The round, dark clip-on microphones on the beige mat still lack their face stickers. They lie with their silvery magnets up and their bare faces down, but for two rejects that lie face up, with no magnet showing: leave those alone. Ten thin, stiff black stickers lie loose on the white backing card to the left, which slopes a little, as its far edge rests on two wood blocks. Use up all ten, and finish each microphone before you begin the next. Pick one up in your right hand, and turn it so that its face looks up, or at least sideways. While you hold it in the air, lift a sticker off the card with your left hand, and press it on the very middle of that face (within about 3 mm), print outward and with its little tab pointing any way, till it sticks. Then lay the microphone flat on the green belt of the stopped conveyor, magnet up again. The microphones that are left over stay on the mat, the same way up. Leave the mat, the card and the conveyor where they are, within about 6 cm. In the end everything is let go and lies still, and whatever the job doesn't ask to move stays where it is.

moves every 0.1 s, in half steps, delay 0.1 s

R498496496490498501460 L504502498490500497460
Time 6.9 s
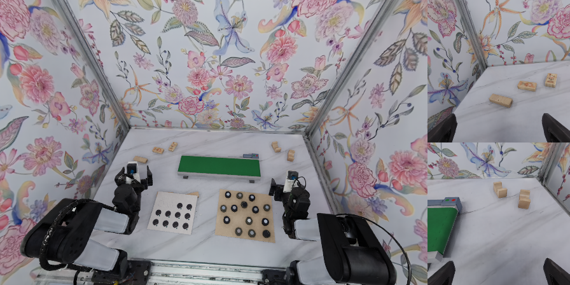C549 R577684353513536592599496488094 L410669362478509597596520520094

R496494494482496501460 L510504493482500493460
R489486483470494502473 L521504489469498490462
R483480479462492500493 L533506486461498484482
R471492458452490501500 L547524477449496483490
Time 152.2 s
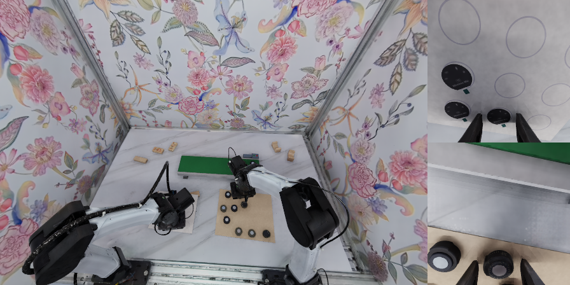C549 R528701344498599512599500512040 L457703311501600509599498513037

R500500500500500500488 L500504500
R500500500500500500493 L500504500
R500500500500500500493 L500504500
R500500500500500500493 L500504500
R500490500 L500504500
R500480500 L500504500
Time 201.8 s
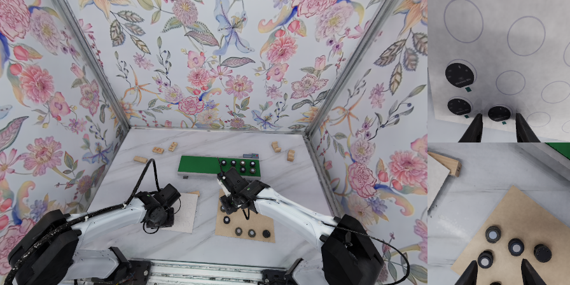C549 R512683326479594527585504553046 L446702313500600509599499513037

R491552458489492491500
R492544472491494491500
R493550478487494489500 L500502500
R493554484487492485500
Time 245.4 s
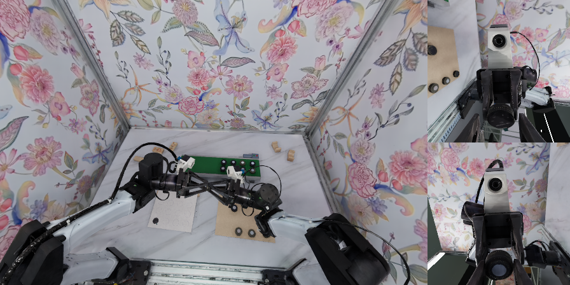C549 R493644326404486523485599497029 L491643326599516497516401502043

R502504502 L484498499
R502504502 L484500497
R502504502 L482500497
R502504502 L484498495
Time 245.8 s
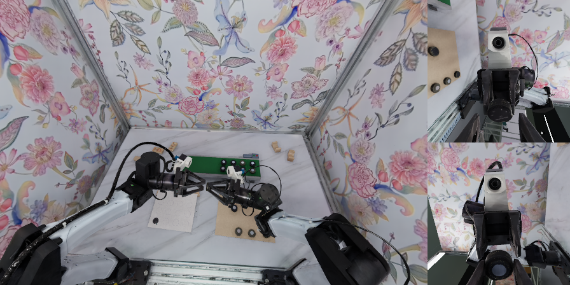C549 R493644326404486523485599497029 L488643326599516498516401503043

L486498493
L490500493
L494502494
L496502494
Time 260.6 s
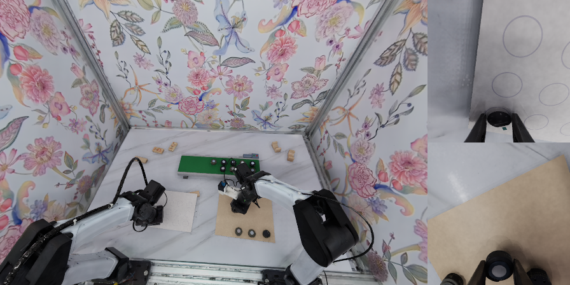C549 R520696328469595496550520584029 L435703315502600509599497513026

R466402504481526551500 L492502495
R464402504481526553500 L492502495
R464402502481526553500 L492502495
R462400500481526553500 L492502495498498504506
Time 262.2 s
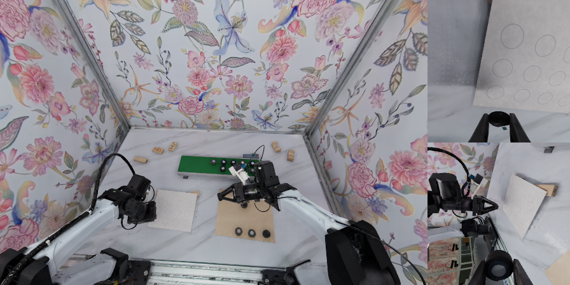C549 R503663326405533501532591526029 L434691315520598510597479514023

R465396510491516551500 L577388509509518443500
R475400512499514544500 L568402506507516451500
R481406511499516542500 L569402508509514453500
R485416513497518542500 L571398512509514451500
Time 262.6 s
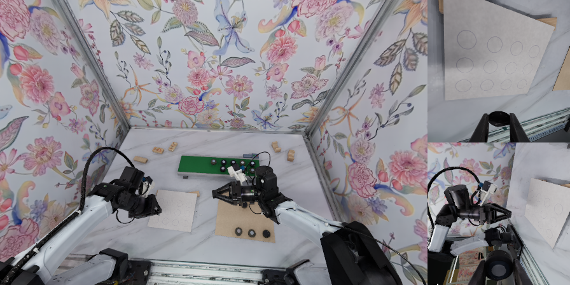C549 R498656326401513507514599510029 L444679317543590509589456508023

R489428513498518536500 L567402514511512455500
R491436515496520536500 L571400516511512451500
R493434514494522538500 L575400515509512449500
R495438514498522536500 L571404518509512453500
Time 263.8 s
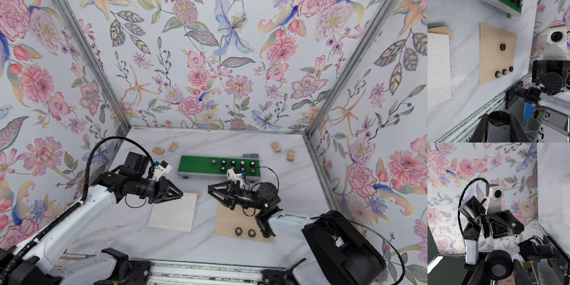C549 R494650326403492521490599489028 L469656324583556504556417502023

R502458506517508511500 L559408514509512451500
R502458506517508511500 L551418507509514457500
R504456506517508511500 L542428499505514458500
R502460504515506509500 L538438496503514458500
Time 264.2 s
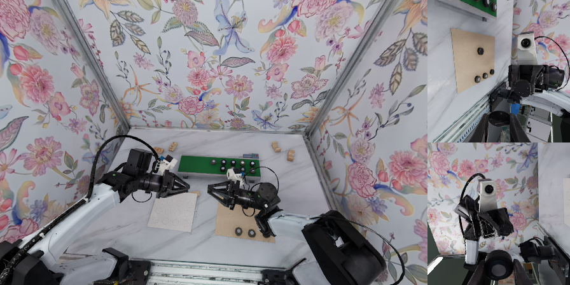C549 R494649327403491522489599490028 L475649327591542504542409501023

R502464502513504509500 L536444494501514458500
R502470500510502507500 L532442492504514462500
R500478500508500504500 L530440492506516462500
R500486500 L530438492506516462500
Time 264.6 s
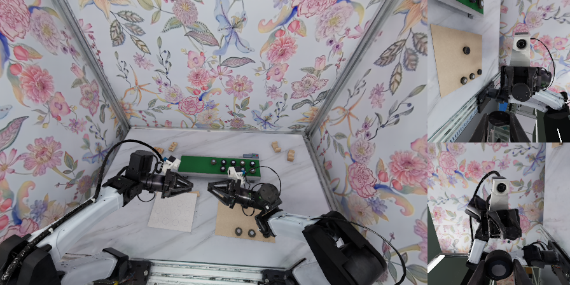C549 R494646327404487524486599495028 L478649328595531502531405505023

R498492502 L525444490506514468500
L523446489509514475500
L517444487513512481500
R500506500 L513448487513512485500
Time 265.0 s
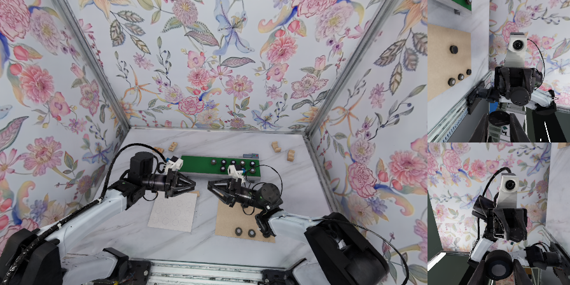C549 R494644327404485523484599497028 L481647328598521500521402508023

R500508500 L509456487511512487500
R500508500 L507460486511512489500
R500508500 L507460486511512489500
R500506500 L507462486511510489500
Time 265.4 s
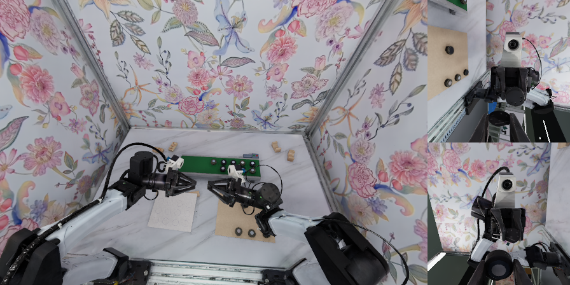C549 R494644327404486523485599497028 L481646328598520500520402507023

R500504500 L507464488511508491500
L505468492510506493500
L502474496508504496500
L500480500506502498500
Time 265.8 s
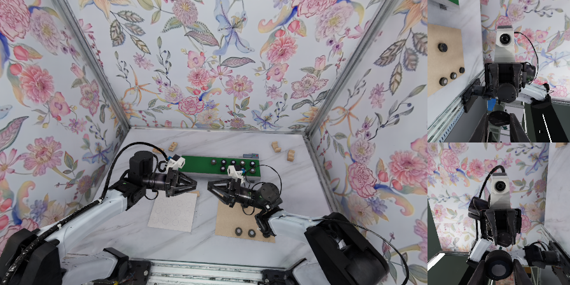C549 R494645327404487523485599496028 L482644327599517496517402504023

L500484502
L500492502
hold
hold
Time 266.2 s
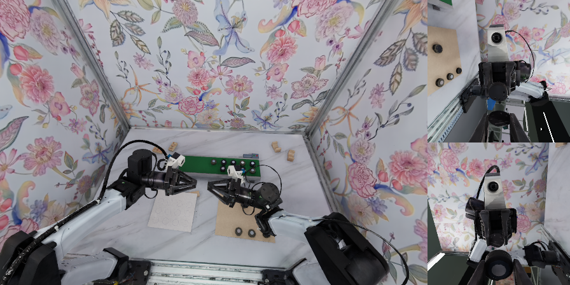C549 R494645327404487523485599496028 L482641326599515496515401502023

L500504502
L500504502
L500504502
L500506502
L500504502
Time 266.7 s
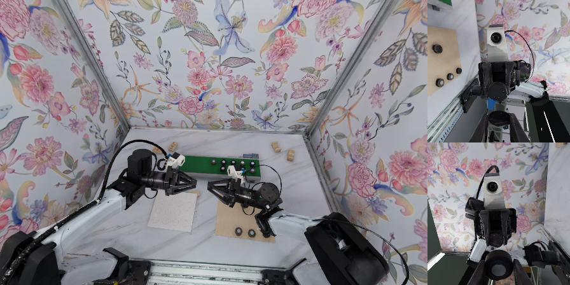C549 R494645327404487523485599496028 L482641326599515496515401501023

L500504502
hold
hold
L510504501
L520506501
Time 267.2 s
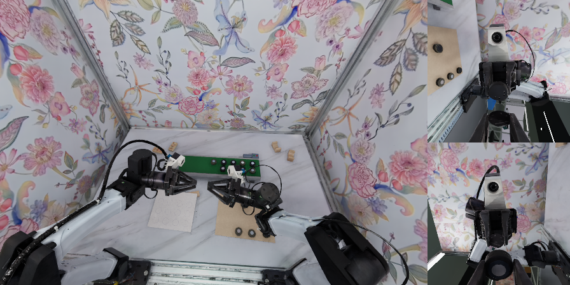C549 R494645327404487523485599496028 L482641326599516495516401502023

L520506501
L520506507
L519506511
L521506509
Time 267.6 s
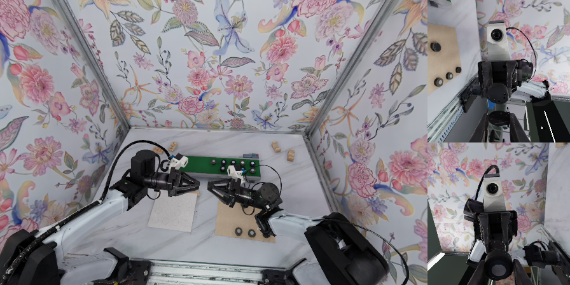C549 R494645327404487523485599496028 L485642325599516494516401501023

L515506509
L515504509
L515506509
L514506507
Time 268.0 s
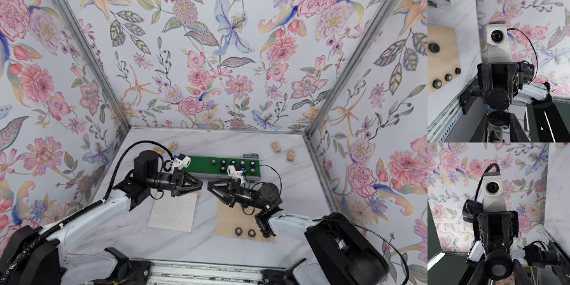C549 R494645327404487523485599496028 L487642325598516495517401502023

L508504507
L504504508
L502504508
L502504508
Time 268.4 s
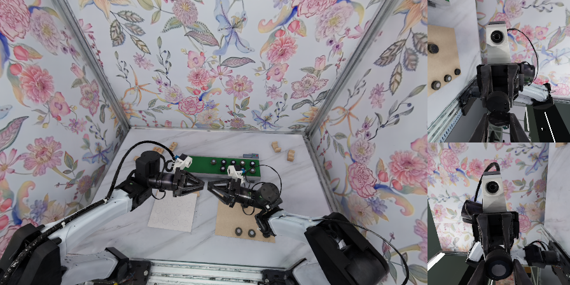C549 R494645327404487523485599496028 L489642325599516495517401502023

L502504506
L502504504
L500504502
L500504500
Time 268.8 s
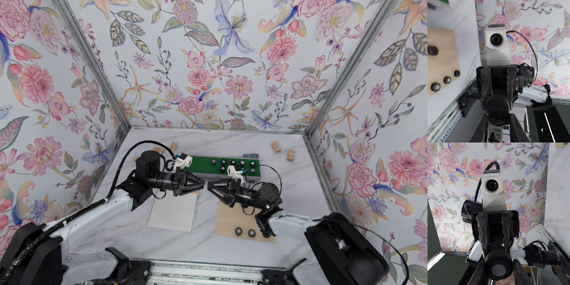C549 R494645327404487523485599496028 L489642326599516496516401501023

L500506498
L500508498
L500508498
L498508498
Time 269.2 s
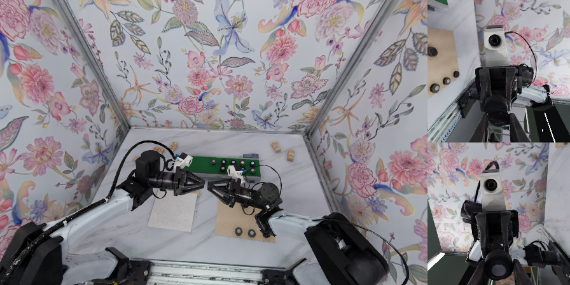C549 R494645327404487523485599496028 L489642327599515496516401501023

L498506498
L500504498
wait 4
L502500500
L504502500
L506502500
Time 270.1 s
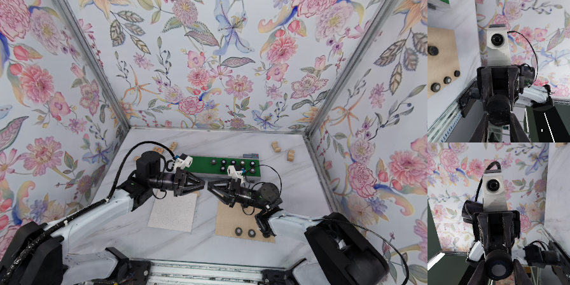C549 R494645327404487523485599496028 L489643326599516496516401502023

L510502499
L510500501
L514500503
L514500503
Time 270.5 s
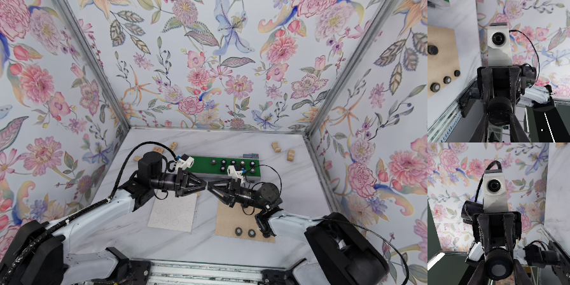C549 R494645327404487523485599496028 L490644326599516495516401502023

L520500503
L522502503
L518502501
R498500496 L514502499
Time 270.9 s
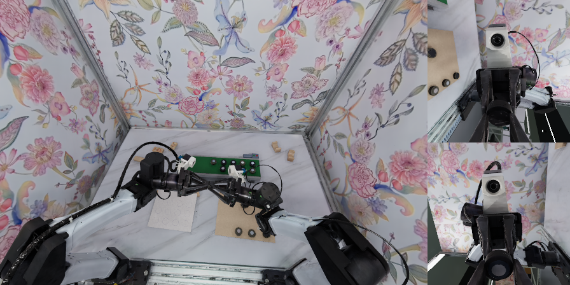C549 R495645328404487524485599496028 L492644327599516497516401501023

R496500494 L506500496
R496500494 L500500494
R496500494 L498500494
R496500494 L496500494
R496500494 L496500494
R496500494 L496500494
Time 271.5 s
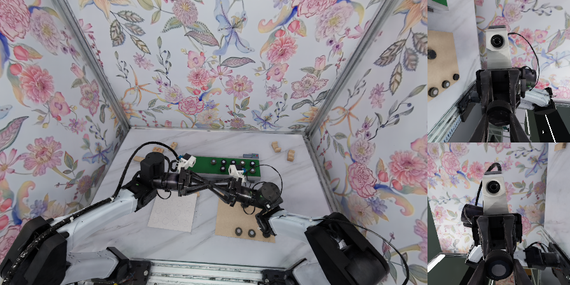C549 R495645328404487524485599496028 L492644327599516497516401501023

R496500494 L498500494498502500520
R498500494 L498500494498502500520
R498502496 L500498494500502500513
R498508496 L500492496
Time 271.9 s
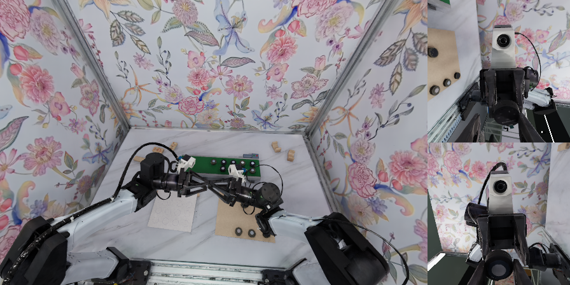C549 R495644328404485524484599498028 L492645327599516497516401502042

R498506498 L500492496
R498506498 L500490496
R498506498 L498490496
R498506498 L498490498
R500506500 L490490499
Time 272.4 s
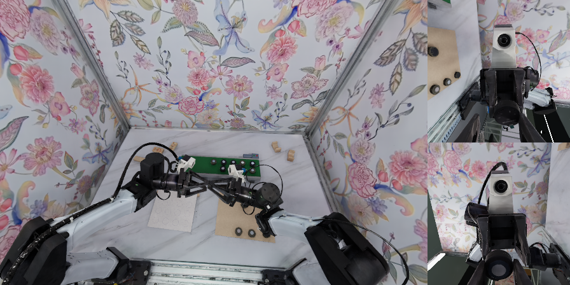C549 R494644327404485524484599498028 L492645326599516496517401503043

R500506502 L486488499
R500506502 L486488501
R504502506 L484488501
R509498513500506502500 L478490505
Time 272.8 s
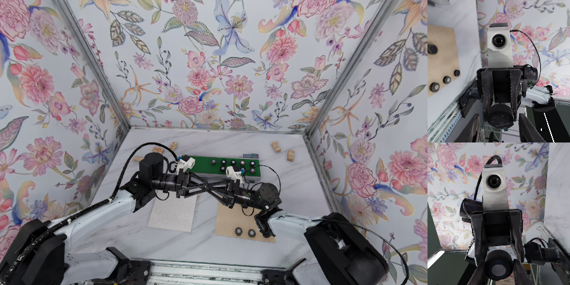C549 R493645325403487520486599496028 L491644325599516495516401502043

R509496513500508502500 L478492505
R509496511500506502500 L478492503
R507496510500506502500 L482494501
R504496508500506502500 L486494503
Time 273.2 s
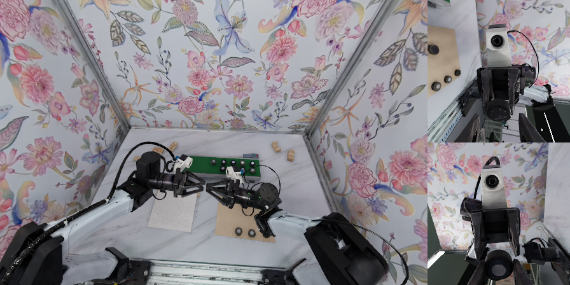C549 R493645325403487520486599495028 L489643326599516495516401502043

R504496508 L488496503
R504496506 L492496502
R504498502 L492496504
L492496504
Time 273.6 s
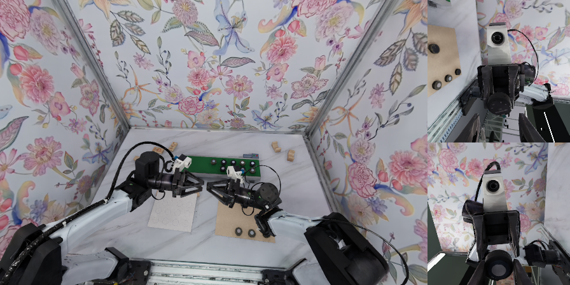C549 R494645327404487523486599495028 L488643326599516495516401502043

L492496504
L494496502
L498496500
hold
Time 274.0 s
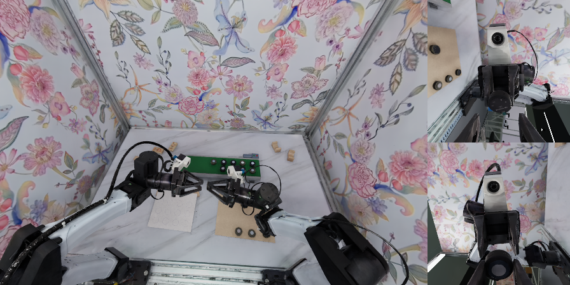C549 R494645327404487523485599496028 L487643326599516495516401502043

hold
hold
hold
hold
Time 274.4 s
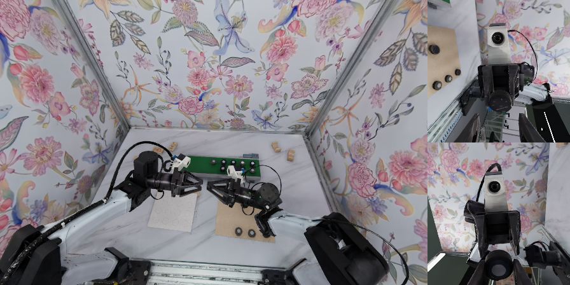C549 R494645327404486523485599496028 L487643326599516495516401501043

R504504498505498492500 L498500502502500502493
R506504498509496481500 L494498502504500504493
R512512503516496467500 L488498503506500506500
R513520509517492455500 L484494503510500505500
R510532525517492447500 L476496501510500507500
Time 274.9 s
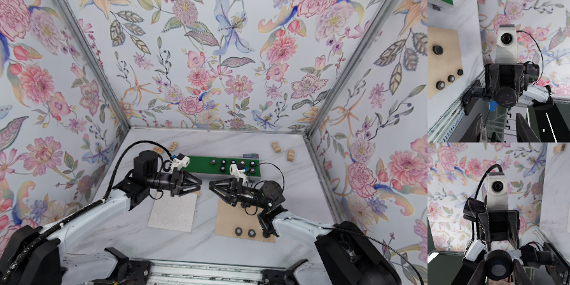C549 R497643327403493523494600505028 L486643326598518496518402499037

R508546532512490441500 L472502502511500509500
R504566540506490438500 L464506502509502511500
R507576542504490436500 L460512502507502512500
R503584548500490434500 L454516501503504514500
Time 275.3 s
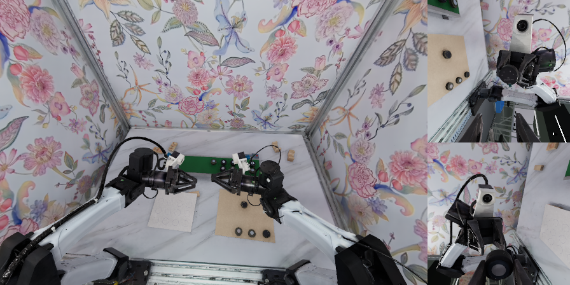C549 R498643335404512524516598516028 L481643328598522499522403495037

R503594554496492434500 L450522499501504514500
R505596556494492432500 L448524499499506514500
R507592556494494434500 L448532497495506514500
R507588554494494434500 L450538497491506515500
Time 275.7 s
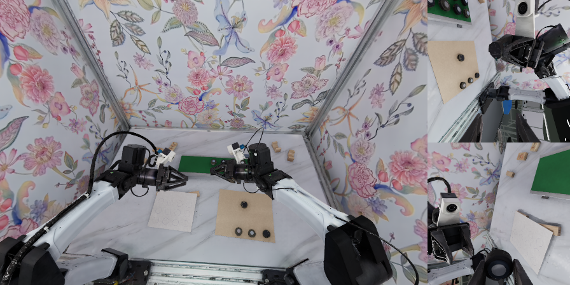C549 R497650346411538524543588520028 L472643331596528502528405490037

R507586550492492434500 L451540493489508515500
R507586548490492434500 L451536493489508513500
R503586544490490434500 L451536493487508511500
R500588536488490435500 L451536491487506511500
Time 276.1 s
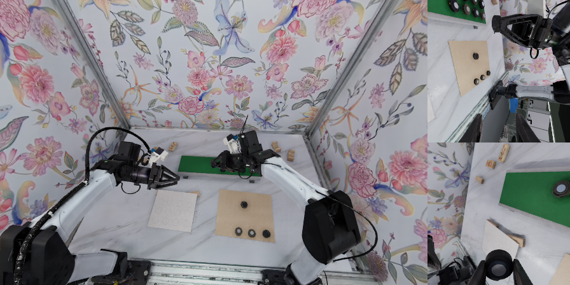C549 R498660361428564525569569521028 L463648334593536501536407491037

R500590532488490435500 L451536491485506511500
R504592528486490433500 L451536491485506513500
R506594526486490433500 L452536495485506515500
R507596520486490435500 L457536491485506515500
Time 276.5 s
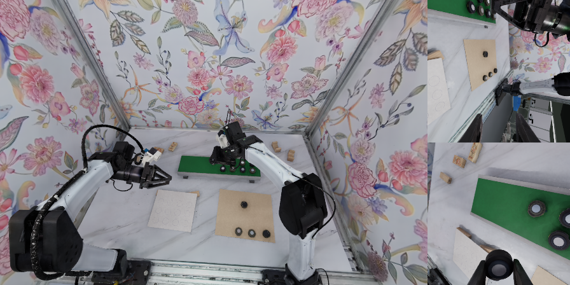C549 R496668371446580525584550523028 L456650335592540501540408493037

R512594507484492439500 L465532488483506515500
R516580493485492449500 L475528485483506513500
R517570485485492453500 L481524487483504511500
R515560481487492455500 L485524487483504511500
